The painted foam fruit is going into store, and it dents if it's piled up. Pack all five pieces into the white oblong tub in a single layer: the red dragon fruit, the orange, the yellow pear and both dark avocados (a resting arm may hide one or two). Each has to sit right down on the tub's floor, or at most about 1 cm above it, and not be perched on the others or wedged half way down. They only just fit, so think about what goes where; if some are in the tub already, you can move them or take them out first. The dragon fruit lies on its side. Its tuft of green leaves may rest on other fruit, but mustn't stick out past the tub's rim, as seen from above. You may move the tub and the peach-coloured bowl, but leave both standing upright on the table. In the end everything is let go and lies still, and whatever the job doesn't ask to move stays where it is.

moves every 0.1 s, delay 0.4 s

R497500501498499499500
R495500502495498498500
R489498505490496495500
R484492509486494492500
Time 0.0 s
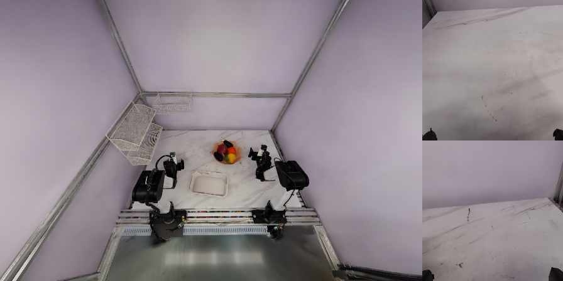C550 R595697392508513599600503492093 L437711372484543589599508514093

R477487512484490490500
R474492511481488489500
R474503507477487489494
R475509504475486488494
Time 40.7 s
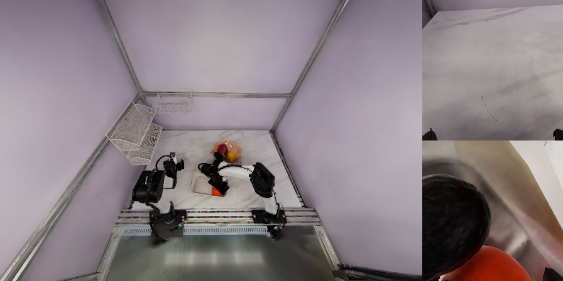C550 R519717320511598485571482432084 L437711372485543589599508513093

R506459509500500500500
R511462515500501500500
R519472526501503501500
R524480533502503501500
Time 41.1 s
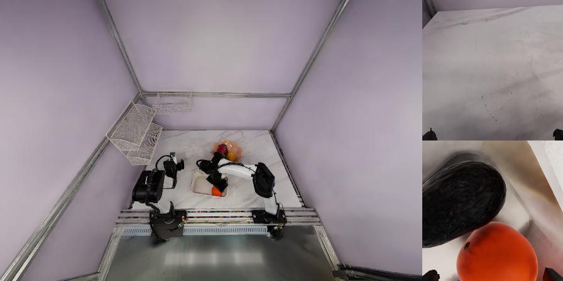C550 R516709322508599486571485431084 L437711372485543589599508513093

R525487534502503502500
R524487536504502503500
R523487538505501505500
R522487541506501505500
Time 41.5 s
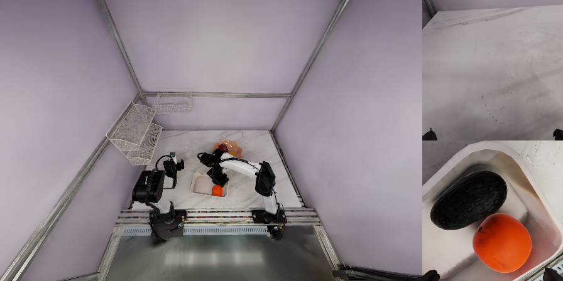C550 R517700328506599486569486429084 L437711372485543589599508513093

R515487531506500505500
R514486533507500506500
R514486537507501506500
R516486543508502507500
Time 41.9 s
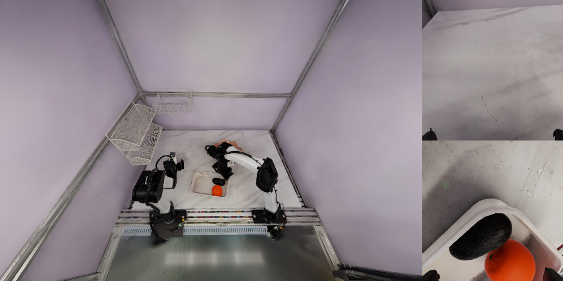C550 R525700339504599485564486424084 L437711372485543589599508513093

R513488536507501506500
R514492535506501505500
R514494537505501505500
R515494543506501506500
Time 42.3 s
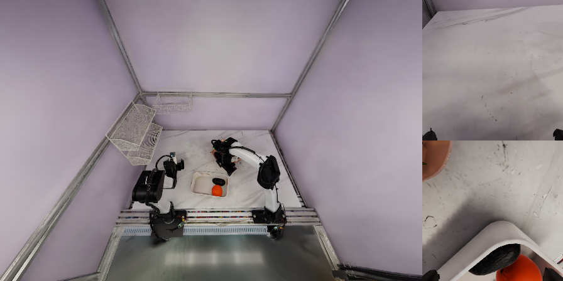C550 R531699348501599488561490421084 L437711372485543589599508513093

R512495534505501505500
R513496534504501505504
R513495535504501506500
R514494541505502507500
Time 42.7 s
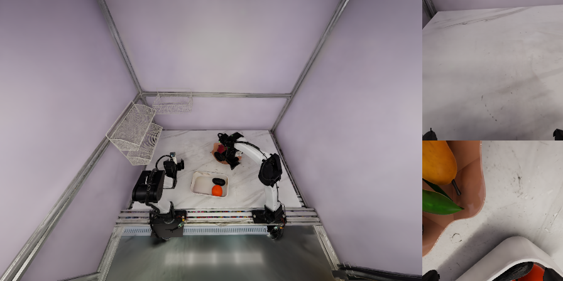C550 R538697360495600492556496418084 L437711372485543589599508513093

R513495531503501505500
R513495529503501504500
R510495525503500504500
R508495524502500504500
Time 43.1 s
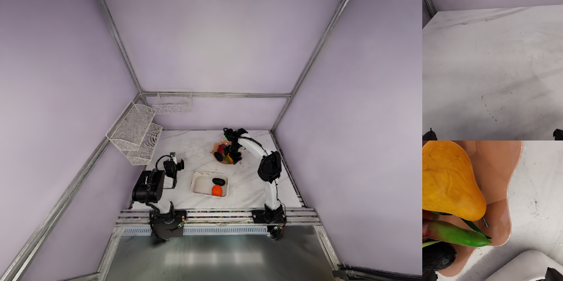C550 R543697371491600496553501415087 L437711372485543589599508513093

R508495521502500504500
R510495519502500503500
R508495513501499503500
R505495511501499503500
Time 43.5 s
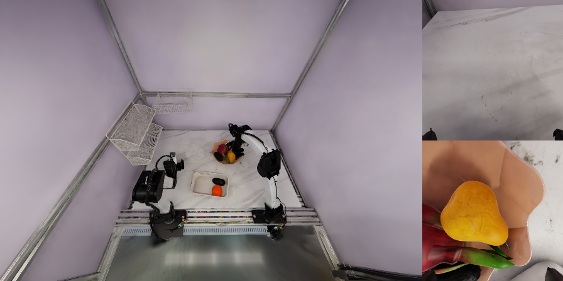C550 R547697380488599498549505413087 L437711372485543589599508513093

R504495510502499503500
R504496510
R505495510
R505495512502499502500
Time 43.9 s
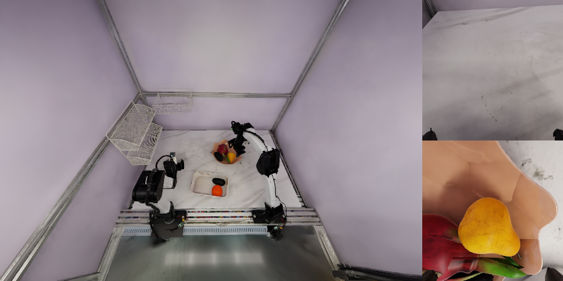C550 R550697385486599499547506412087 L437711372485543589599508513093

R504496510
R503496506
R502496503
R501496503
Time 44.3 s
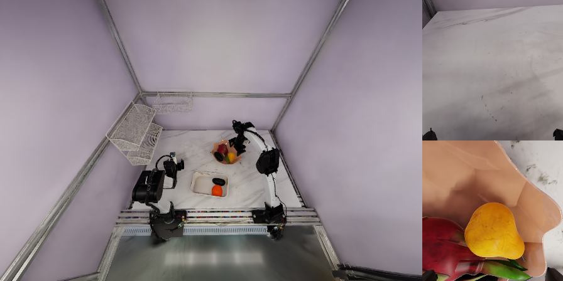C550 R551697387485599500547507412087 L437711372485543589599508513093

R501495503
R501495504
R501496503
R500498502
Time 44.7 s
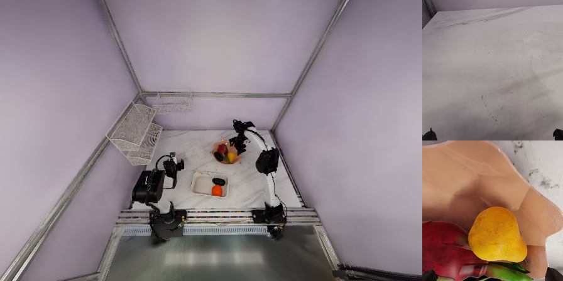C550 R552697388484599500546507412087 L437711372485543589599508513093

hold
hold
hold
R500503500499501500495
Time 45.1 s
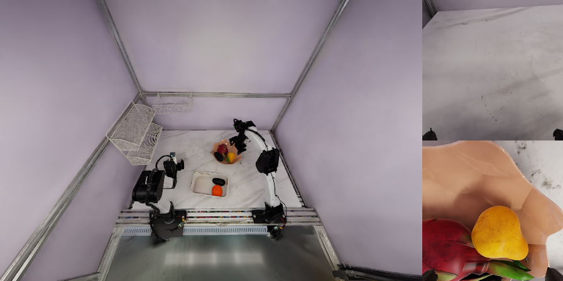C550 R552696389483599501547509412087 L437711372485543589599508513093

R499506500499501500495
R499509500498501499490
R499511500498501499491
R499513500497501499494
R499512500
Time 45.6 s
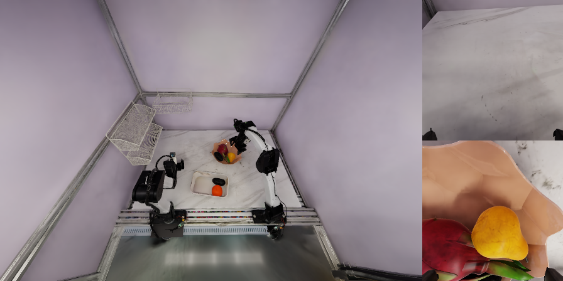C550 R552696389483599500548508412083 L437711372485543589599508513093

R498512499498501499500
R498511499498501499500
R498513499
R499514499497501499500
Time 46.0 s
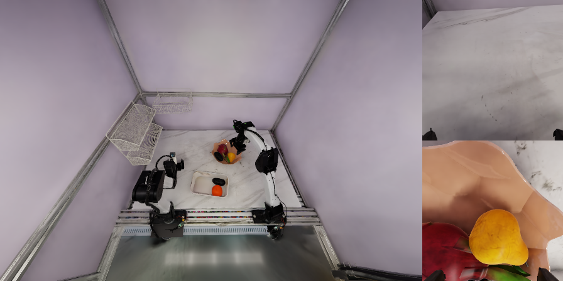C550 R552699389484599498548506412074 L437711372485543589599508513093

R499515499497501499500
R498515498
R498514498
R498514498
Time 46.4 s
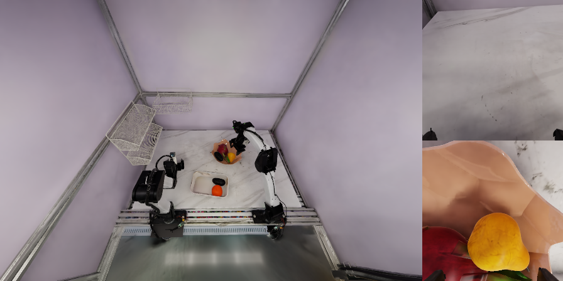C550 R552701389484599497548505412074 L437711372485543589599508513093

R498512499
R497510500500501499500
R497509500
R497509500
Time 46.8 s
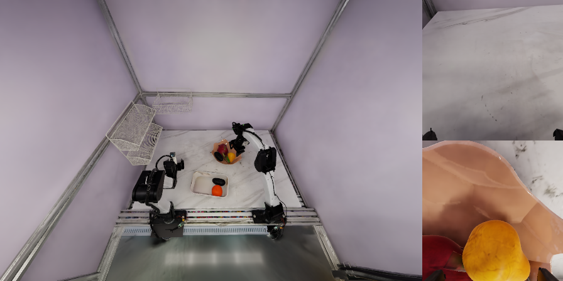C550 R552705388485599494548502412074 L437711372485543589599508513093

R497511498
R497511498
R496511498
R496511498
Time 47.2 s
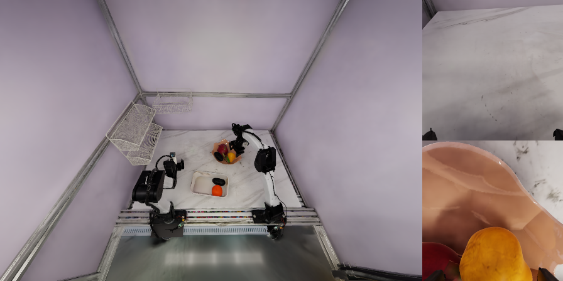C550 R552708389485599494548502412074 L437711372485543589599508513093

R495511498499501499500
R496511498
R495510499
R495512498
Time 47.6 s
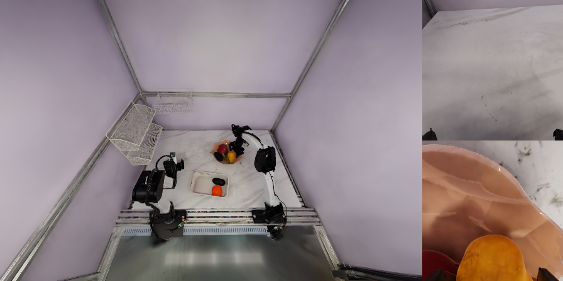C550 R552711388485599493548501412074 L437711372485543589599508513093

R496514497
R496514496
R496510497
R496508498
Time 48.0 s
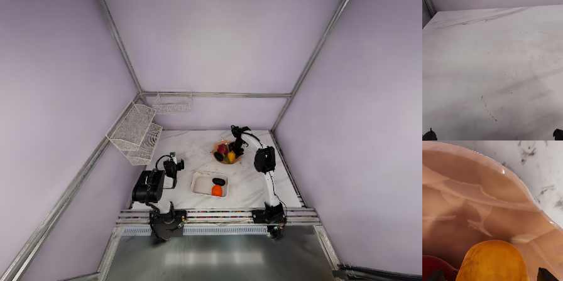C550 R551712389485599494548502412074 L437711372485543589599508513093

R497506497
R497505497
R497505496
R498505496
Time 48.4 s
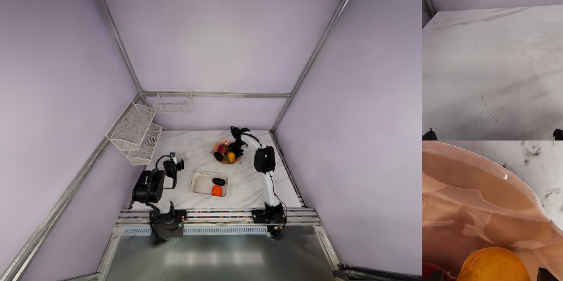C550 R551714388486599493548501412074 L437711372485543589599508513093

R498505497
R499502499
hold
hold
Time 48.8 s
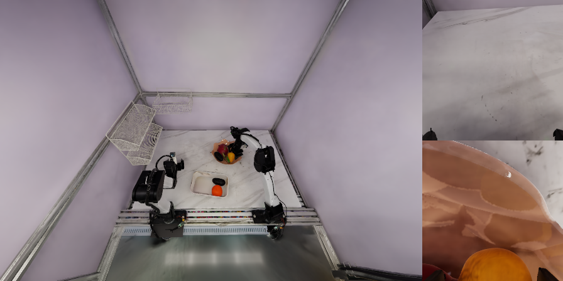C550 R550715388486599493548501412074 L437711372485543589599508513093

hold
R501501500500500499495
R501500500500500499495
R501500500500500499490
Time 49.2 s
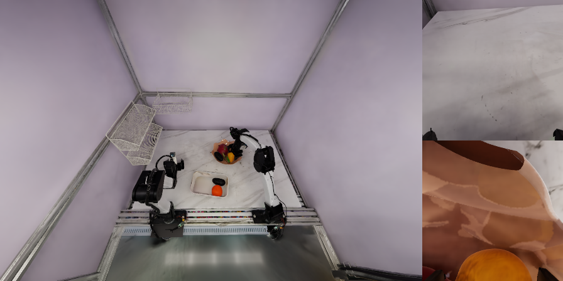C550 R550716388486599493547500412074 L437711372485543589599508513093

R501500500500500500490
R500500500500500500490
R500500500500500500490
R500500500499500500490
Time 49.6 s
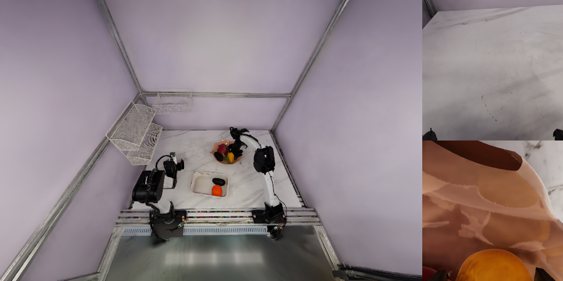C550 R550716388486599493547500412066 L437711372485543589599508513093

R500500500500500500490
R500500500500500500495
R500500500500500500495
R500500499500500500495
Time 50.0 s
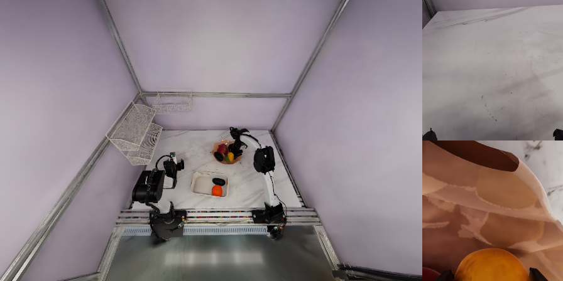C550 R550716388486599493547500412060 L437711372485543589599508513093

R500500500500500500505
hold
hold
R502495500
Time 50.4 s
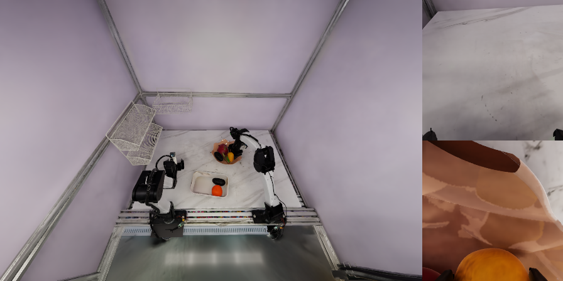C550 R550716388486599493547500412060 L437711372485543589599508513093

R504491500
R508479502501500501500
R511467503503500501500
R514457505504500501500
R517451505505499502500
R513446501506496503500
R508446495507494504500
R493452483507487505500
R480456475508482507500
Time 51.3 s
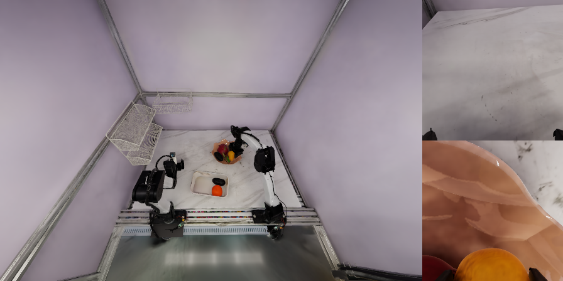C550 R551711388486599494546501411060 L437711372485543589599508513093

R479465478507484506500
R471475475507482507500
R468483477507482508500
R471486478506483508500
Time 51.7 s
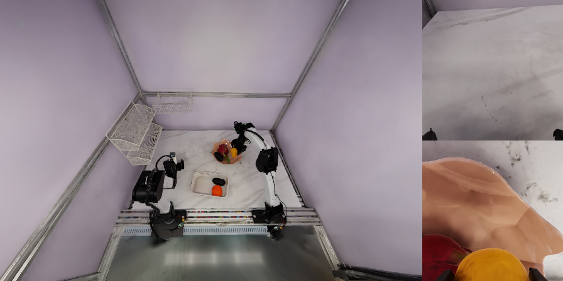C550 R553700387485599497552505415060 L437711372485543589599508513093

R467481479508481509500
R464479479509480510500
R468480480509482510500
R466480478509481510500
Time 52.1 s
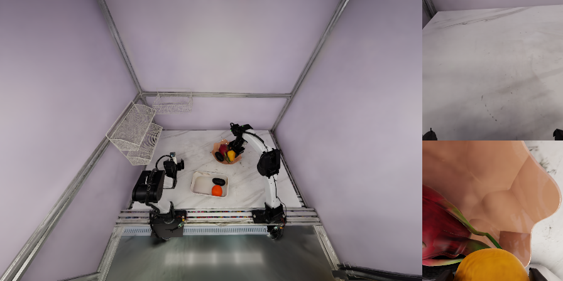C550 R546698378483598494564507423060 L437711372485543589599508513093

R465481478509481511500
R468481481509482510500
R466481479509481511500
R465481478509481511500
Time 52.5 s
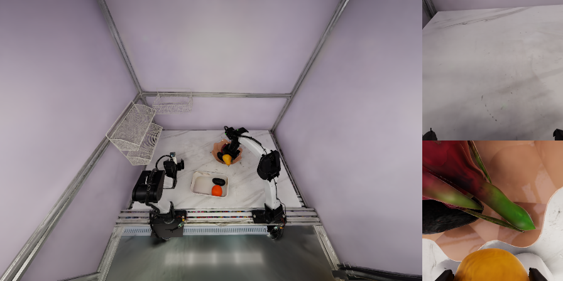C550 R534697369479598493577512438060 L437711372485543589599508513093

R468481480509482511500
R465480478509481512500
R464480477509481512500
R467480479509482512500
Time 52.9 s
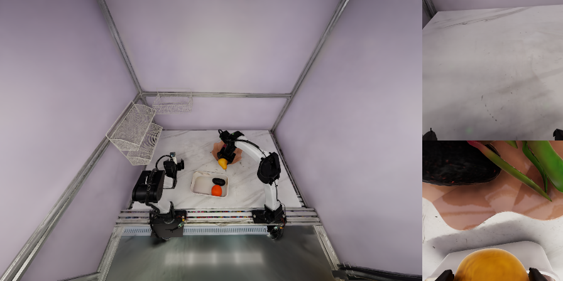C550 R525697361476597492587518453060 L437711372485543589599508513093

R465480477509482512500
R464480476509481513500
R467480479509483512500
R465480478509482513500
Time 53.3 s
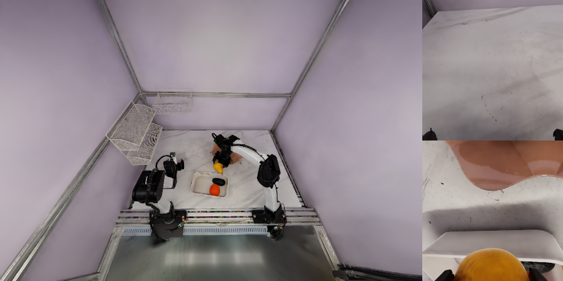C550 R515697353473596491592524470060 L437711372485543589599508513093

R463479477510481513500
R466479480509482513500
R464479478510482514500
R466479479509482513500
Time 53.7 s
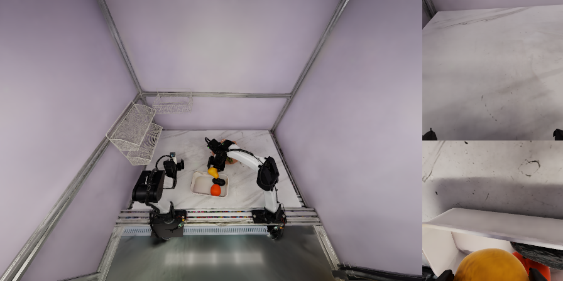C550 R507697345470595491595529485060 L437711372485543589599508513093

R467480481509483513500
R475480487507487512500
R477482491507489512500
R479484494507489511500
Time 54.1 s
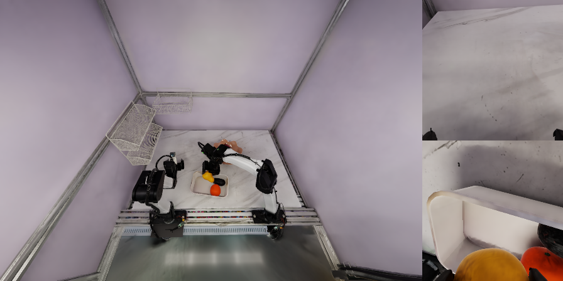C550 R496697336466593490594535505060 L437711372485543589599508513093

R479486493507489511500
R481488491506489510500
R483489493505491509500
R485489495505492509500
